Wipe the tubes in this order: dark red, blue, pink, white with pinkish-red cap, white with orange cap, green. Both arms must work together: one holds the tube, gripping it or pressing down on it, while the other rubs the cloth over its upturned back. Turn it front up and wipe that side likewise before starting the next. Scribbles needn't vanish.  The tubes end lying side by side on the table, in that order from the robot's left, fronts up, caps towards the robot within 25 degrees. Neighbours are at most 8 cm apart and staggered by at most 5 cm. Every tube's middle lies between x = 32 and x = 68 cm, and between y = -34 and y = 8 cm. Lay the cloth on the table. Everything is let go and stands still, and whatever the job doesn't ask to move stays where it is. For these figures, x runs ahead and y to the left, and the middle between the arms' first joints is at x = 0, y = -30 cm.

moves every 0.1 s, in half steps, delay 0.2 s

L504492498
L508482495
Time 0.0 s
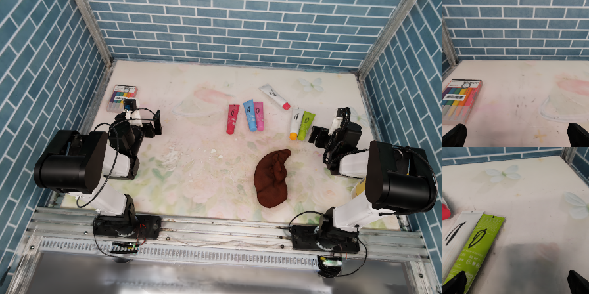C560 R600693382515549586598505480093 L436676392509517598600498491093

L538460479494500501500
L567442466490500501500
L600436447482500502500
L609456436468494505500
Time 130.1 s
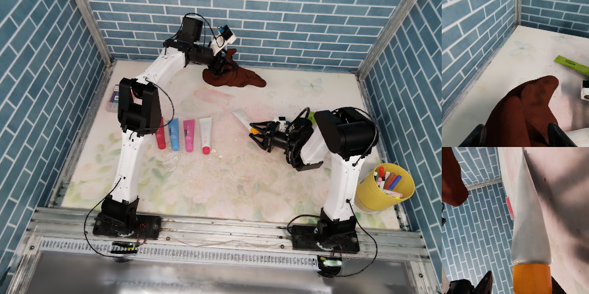C560 R528695382415518550503596471046 L515661433586545523527497404056

R502496498549480421500 L500496500
R504494498567478396500 L500496500
R505504492572478377500 L500496500
R506524479571482365500 L500496500
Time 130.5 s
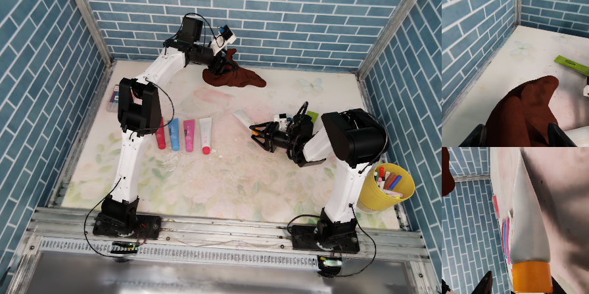C560 R529694382419532549532594490046 L515661433586545523527497404056

R518534476568488358500 L500496500
R529532483566496360524 L500496500
R541526486564502362524 L500496500
R547522492552508385513 L500496500
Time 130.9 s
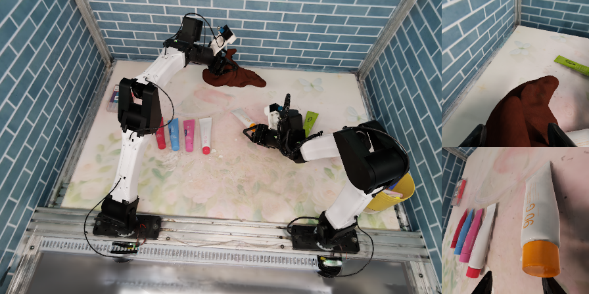C560 R526695378440556558578558525056 L515661433586545523527497404056

R552516496540512406500 L500496500
R549506504527512437500
R539498507517510460500
R528498502508508475500
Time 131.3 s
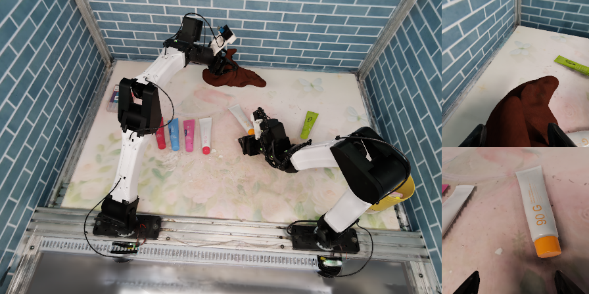C560 R529698377468562571594511533069 L515661433586545523527497404056

R520498498505506484500
R514498495501504488500
R510498495501502490500
R507498493501500492500
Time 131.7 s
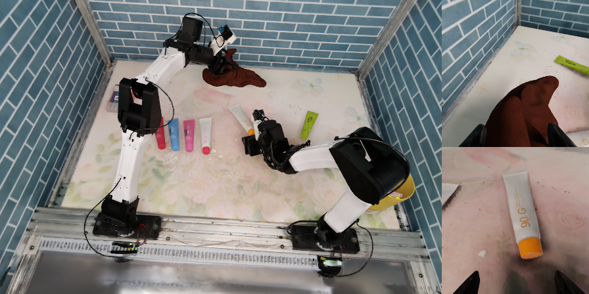C560 R531698378474562574595504530069 L515661433586545523527498404056

R504496496
R502496498
hold
hold
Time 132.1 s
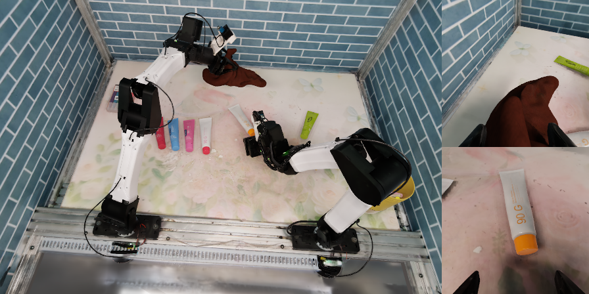C560 R532697377477563574595500530069 L515660433586544524527498404056

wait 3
R497500508500498500500
R496500518500496500500
R493504539500490502500
R487506559498484502500
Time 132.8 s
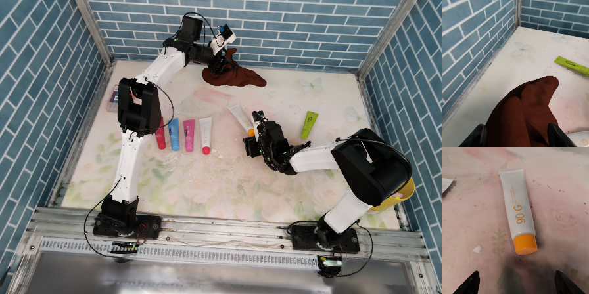C560 R532698377477563574595499531069 L515660433586544524527498404056

R484522572500480502500
R478530572500478504500
R479542554502480504500
R479542542502484504500
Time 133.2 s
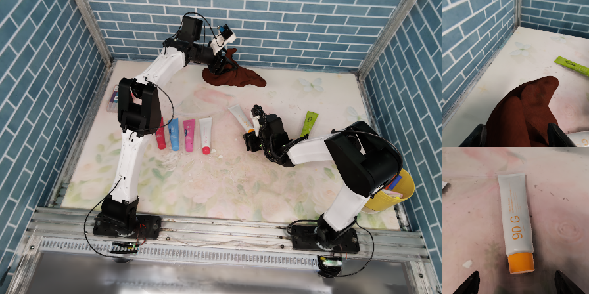C560 R532701385473564572593499536069 L515660433586544524527498404056

R480524530506488505500
R486516523504492506500
R493514513502494502460
R497514510500496502460
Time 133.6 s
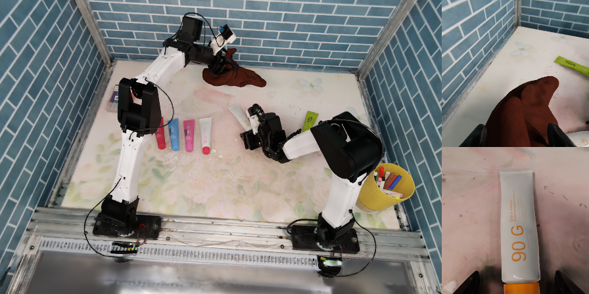C560 R530705389468563571591499541069 L515660433586544524527498404056

R501512508498498500460
R501510508498500500479
R503504508498500500482
R503496508498500500482
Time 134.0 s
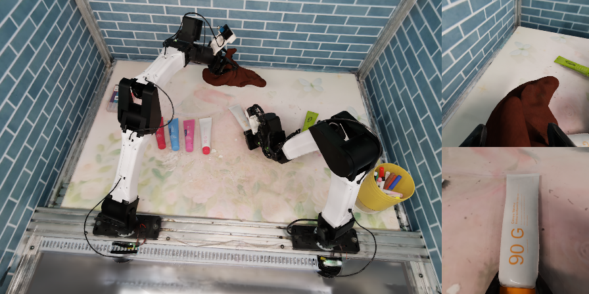C560 R529706389466562571590500543028 L515660433586544524527498404056

R504466500496502500482
R505434492496506500490
R506404481496510500490 L508498477
R504382482500514502490 L516496456
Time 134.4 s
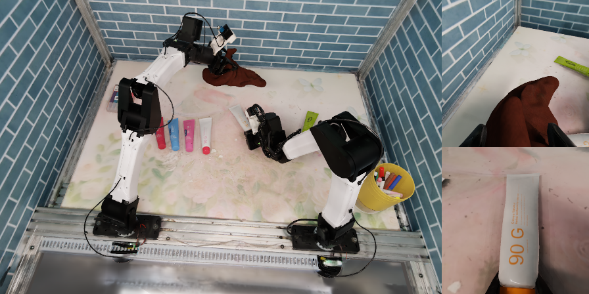C560 R530704387468565569590499543028 L515660433586544524527498404056

R499402484500514504490 L533488417
R499428488500514504490 L549468395506500497490
R504466496498512502490 L564476380508500495490
R504484502498510502490 L569486386512500495490
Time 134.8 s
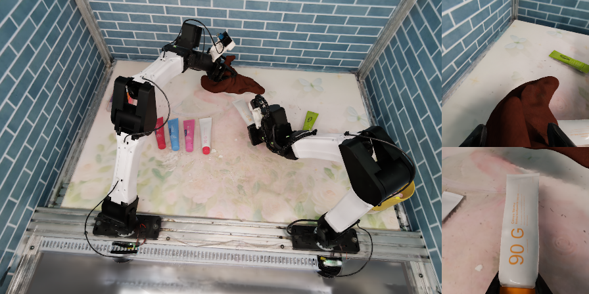C560 R531688383471564571592499539028 L515663422585548522528494404056

R499482510501508506490 L550520423510496495490
R493474517505506508490 L533548459508492495490
R492470519507504507490 L518550494504492496490
R490468519509504509490 L507540513504492498490
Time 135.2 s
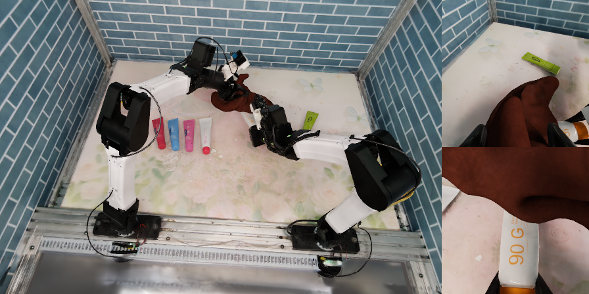C560 R533690381474568569593498537028 L525665402586546520524497403055

R490470519509504507490 L501516538506494496490
R491474515507502507490 L493520555504496498490
R493480513506500505490 L481532578
R495488506504500504490 L474540597
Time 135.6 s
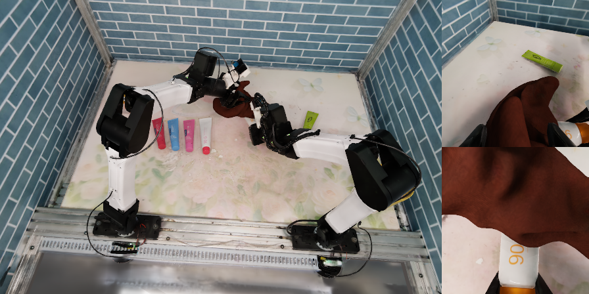C560 R532688383474566570594499535028 L524667404587544523526499404055

R496492504 L480538572
R498496502 L489534537492504503490
R498496502 L512522479490506503490
L529510445492508503490
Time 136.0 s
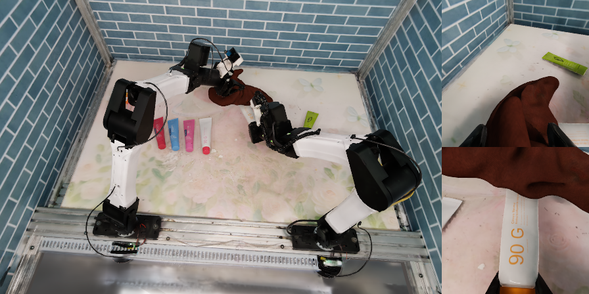C560 R532687383474565571594500535028 L519668418586543529531501405055

L536508423492506503490
R498496502 L542500408494506503490
R496494504 L535506437494504501490
R497494506 L520520476
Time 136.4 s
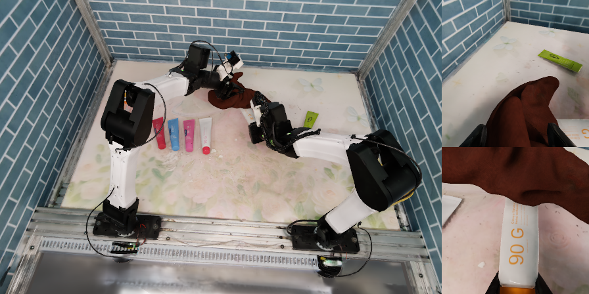C560 R532687383474566570594500535028 L521667409586544526528500404055

R498494504 L495536533494498501490
L478546568494496503490
L466544599492496503490
L459542612492498505490
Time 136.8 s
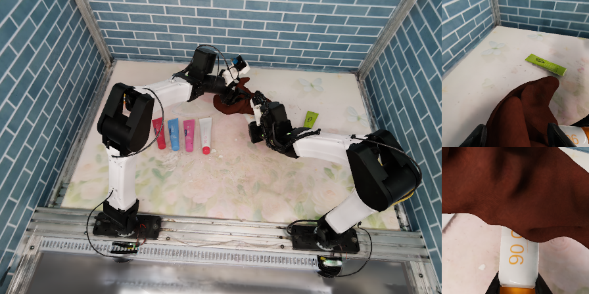C560 R531686384473564572594501535028 L524665407587542525527501404055

R504506496 L464514593490502505490
R504508496 L472486573490506505490
R503508494 L482468552488508505490
R503508494 L485468541486510505490
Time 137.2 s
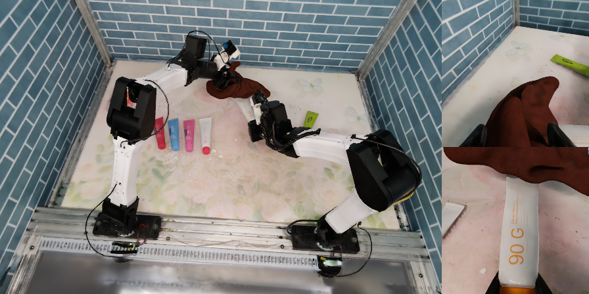C560 R531685384473563572594501535028 L517662427586541530531503405055

R504508496 L490502523482508506490
R504508496 L491540509477506508490
R504508496 L496570494473506508490
R504508496 L501570494476506506490
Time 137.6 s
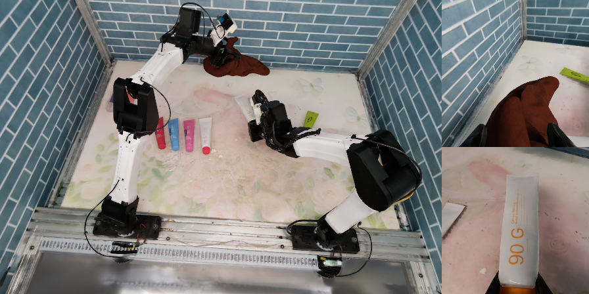C560 R531685384473563572594501535028 L514648434587539530530507405055

R502506496 L502560496482504506490
R502504498 L502548500488504503490
R502504498 L504544502490504503490
L504544502490504503490
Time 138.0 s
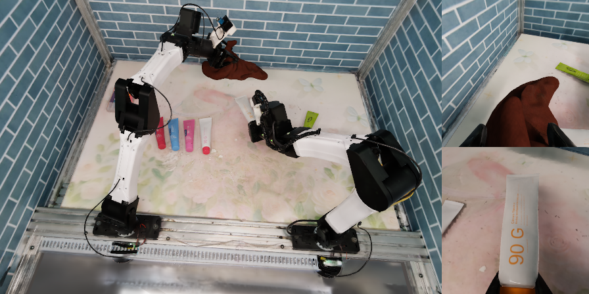C560 R531686384473564572594500535028 L514652433586543527529502404055

L502540502490504503490
L502528500492502501490
L500508498
L500492500
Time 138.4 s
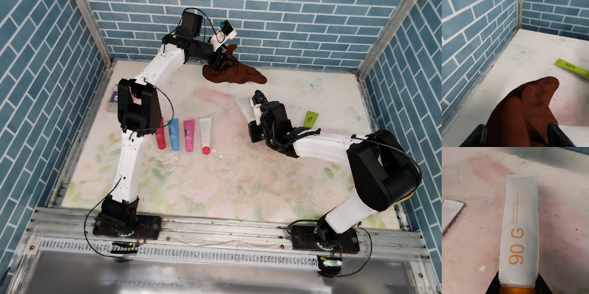C560 R531686384473564572594500535028 L515658433586545524528498404055

L500490500
L498492500
L500492500
L500492500
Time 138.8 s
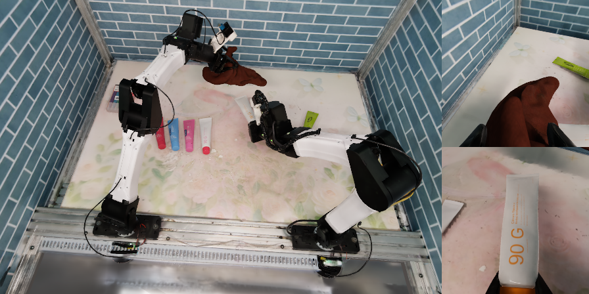C560 R531686384473564572594500535028 L515658433586545523527497404055

L500492500
L500492500
L500494500
L500494500
L500492500
L500490500
L500490500
L500490500
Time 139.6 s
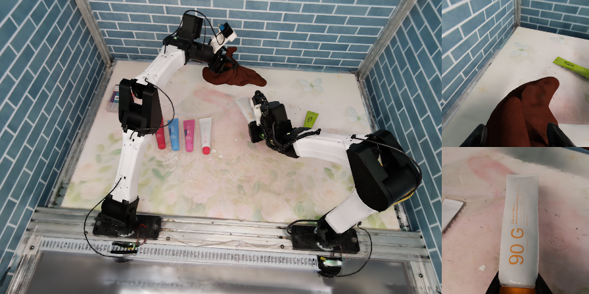C560 R531686383473565571594500535028 L515659433586545523527497404055

L500490500
L500490500
L500490500
R488502495502504500490 L500490500
R475506490502508500490 L500492500
R448514478504516502490 L500492500
R429524470504526504490 L500492500
R415536463504536504490 L500492500
R413540465504546502490 L500494500
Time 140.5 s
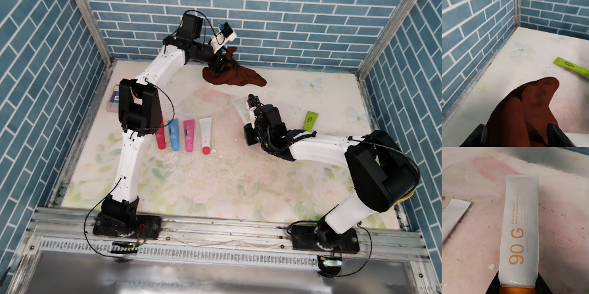C560 R524687379474563573594499533028 L515658433586545523527497404055

R416534475508550503490
R424534480510554505490
R455542486510548503490
R479552490508542499490
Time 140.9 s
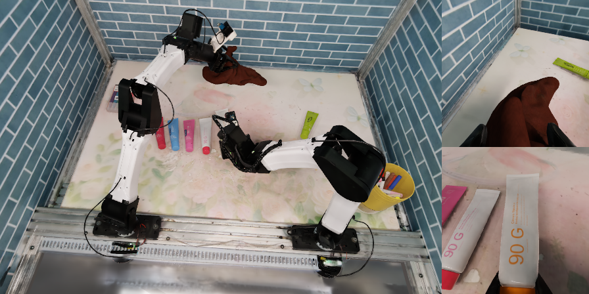C560 R505694371484562576598500521028 L515658433586545523527497404055

R506550497506532497490
R514544505506524496490
R513530507506516497490
R507522507506512497490
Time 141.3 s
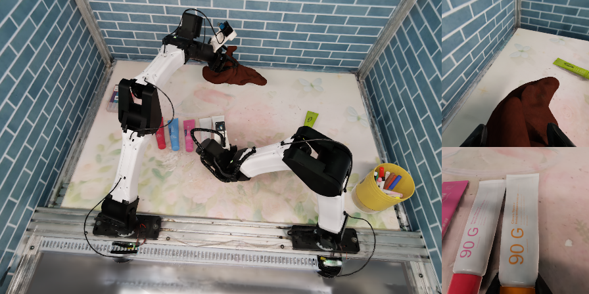C560 R502702369494562579600500508028 L515657433586544523527498404055

R504514506504510498490
R506514503504508496490
R506512503503508494530
R506512503503506494530
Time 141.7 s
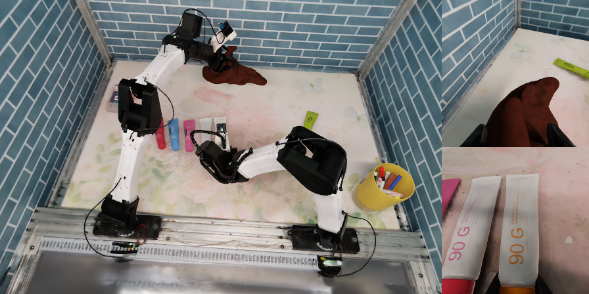C560 R502703370495561579600501506028 L515657433586544523527498404055

R508514503503506494523
R508516499499506492500
R508518497499504492500
R506512496497502494500
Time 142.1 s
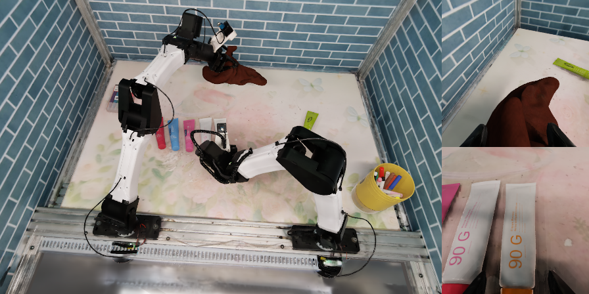C560 R502703371497559581600501503057 L515657433586544523527498404055

R504508496
R504504498
R502504498
hold
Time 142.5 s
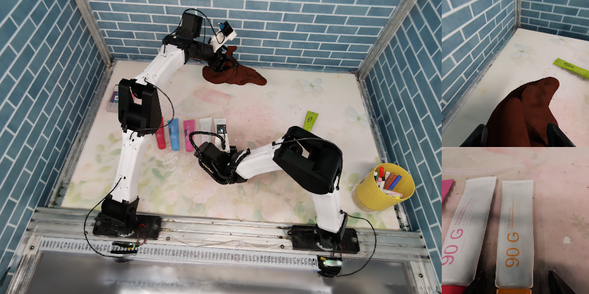C560 R503704370498559581600499503057 L515657433586544523527498404055

hold
hold
hold
R498484500
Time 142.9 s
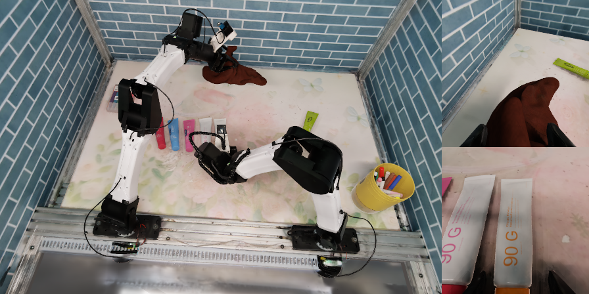C560 R503705370499560580600499503057 L515657433586544523527498404054

R496466500
R492428501
R490392503
R492368503503500506500
R500368502503502506500
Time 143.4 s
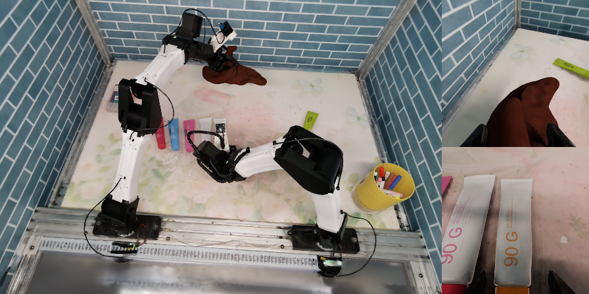C560 R502700370500561579600496503057 L515657433586544523527498404054

R542412500500508500500
R580454501498514496500
R625484505496520494500
R658498513496526496500
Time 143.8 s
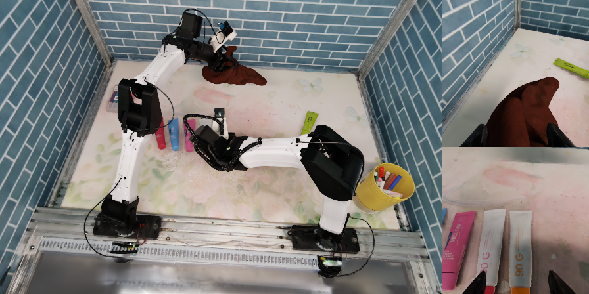C560 R502683371498559581600501502057 L515657433586544523527498404054

R672498517498530498500
R666494516498530502500
R656494515500528500500
R652496515498526496500
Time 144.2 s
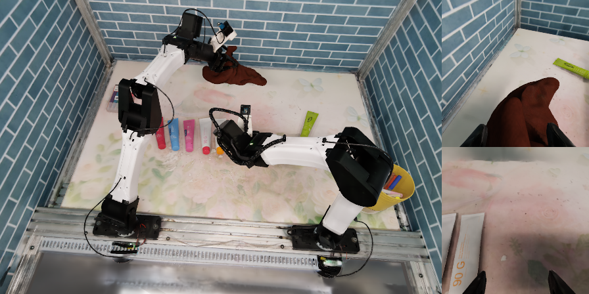C560 R528684373514561578599497485057 L515657433586544523527498404054

R652502515494522482485
R652508513489522471485
R648524511482520459492
R647534509480520452500
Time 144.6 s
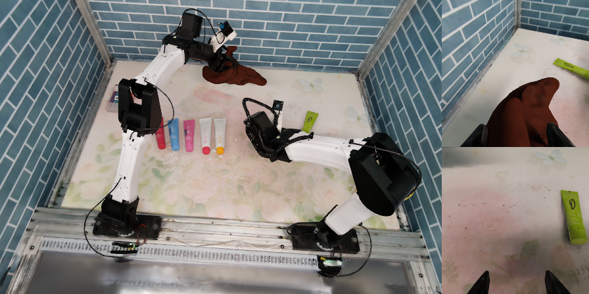C560 R554685376531561572594490468043 L515657433586544523527498404054

R625544503476514450500
R602550497476510450500
R560532497483504463500
R534516497492500475500
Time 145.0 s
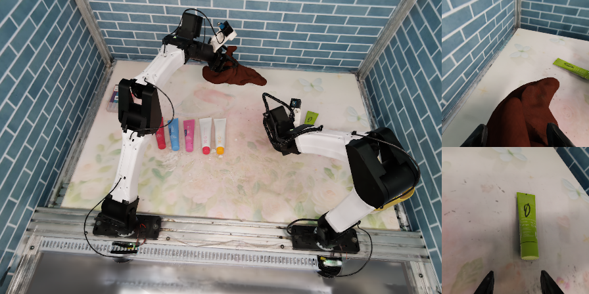C560 R574691378552560561585466460043 L515657433586544523527498404054

R520502496497500486500
R514498497499500492500
R514502495499500494500
R512502495
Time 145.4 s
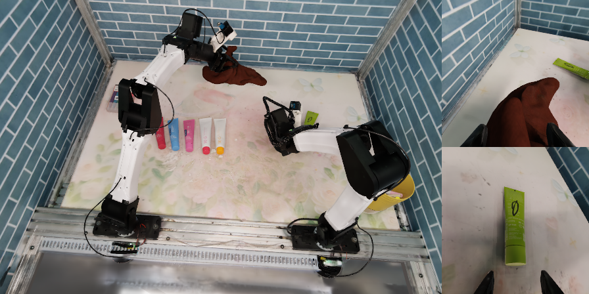C560 R576692378557557559582458461043 L515657433586544523527498404054

R511502493
R509502493
R508500495
R504498500
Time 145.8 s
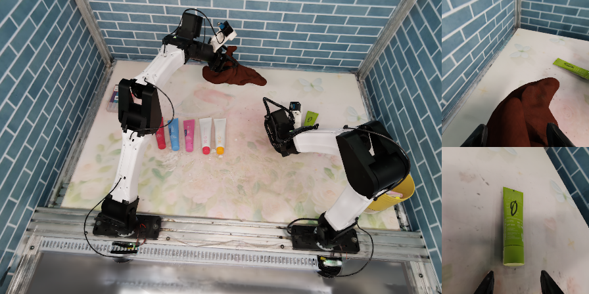C560 R577693378558556559581456462043 L515657433586544523527498404054

R502496500
hold
hold
R507498507
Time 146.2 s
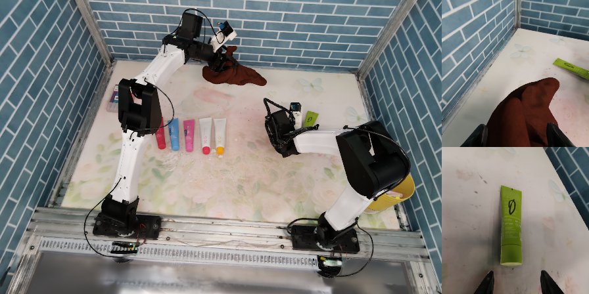C560 R578693378558556559581455462043 L515657433586544523527498404054

R511498515
R521504532
R524512546
R523530554498498502500
R515542559
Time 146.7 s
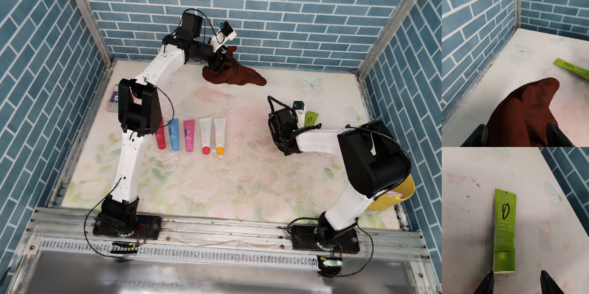C560 R582693380561555558579455459043 L515657433586544524527498404054

R500546552501494506500
R492548543505492508500
R486550527503492506500
R486546521503494506500
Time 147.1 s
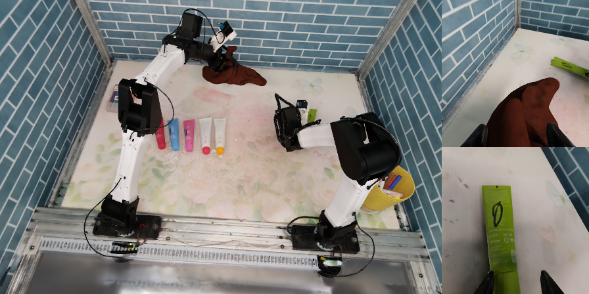C560 R586700385562555556578453459043 L515657433586544524527498404054

R485534513503494506500
R487526509501496506500
R488526503497494506467
R490528499494494504467
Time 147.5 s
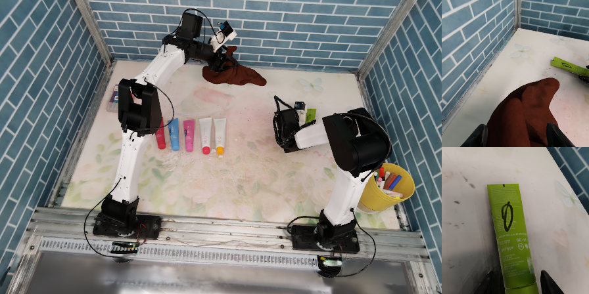C560 R586702388561553558579455458043 L515657433586544524527498404054

R490528499495494506481
R490528499495494506482
R484520499493492507482
R480510498493490507490
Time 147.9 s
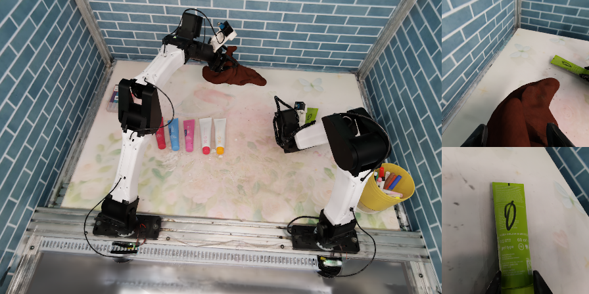C560 R586702388562553558579454458028 L515657433586544524527498404054

R449484494493472507490
R419458489493454507490
R378432484493432507490
R345414491497416506490
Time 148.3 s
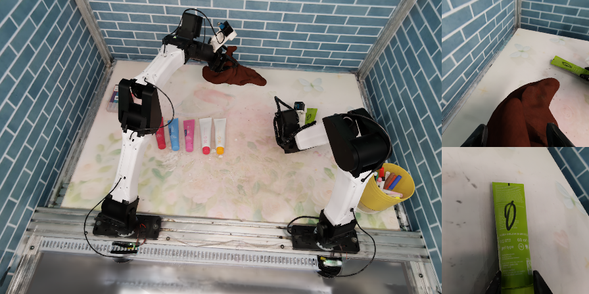C560 R584702386557555561581453465028 L515657433586544524527498404054

R333424492498406504490
R332446486494404503490
R352470487492414501490
R367476489494422503490
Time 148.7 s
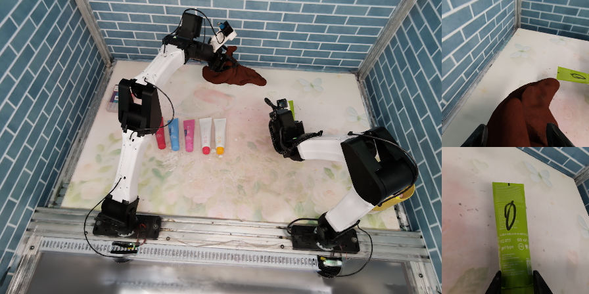C560 R562689384527556578589455501028 L515657433586544524527498404054

R405482494498444502490
R434482498500462504490
R456482502503478506490
R464482503505484508490
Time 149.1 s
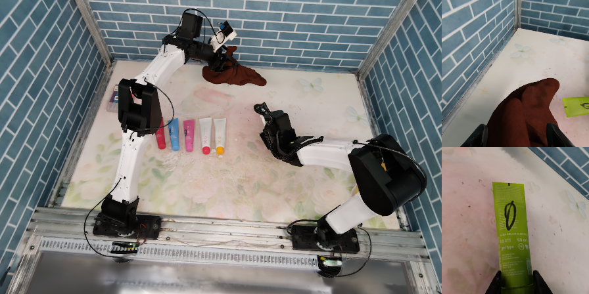C560 R549688382506560580584454528028 L515657433586544524527498404054

R468480503505488510490
R470480505507490509490
R472480504507490509490
R472480504507490509490
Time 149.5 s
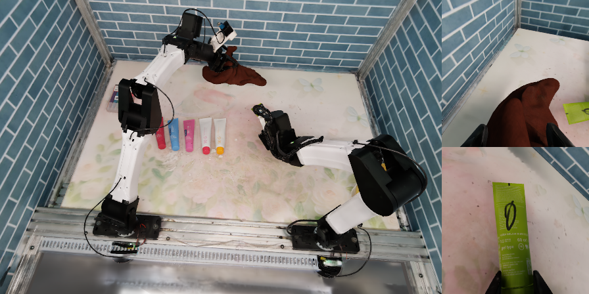C560 R548688382504560580583454531028 L515657433586544524527498404053

R474480504507492509490
R482484506505496508490
R490490505
R496494504
